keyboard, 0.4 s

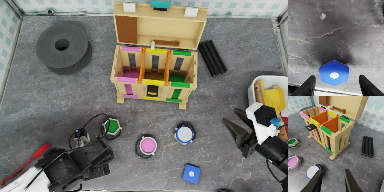R 230 523 122, -55 41 73, 80 -1 60, 39. L -170 693 -1, 2 100 2, 97 -2 25, 71. Camera 729, -1 94 33, 100 1 0

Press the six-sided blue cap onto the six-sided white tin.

L> a1 f6 s2 k1 j1
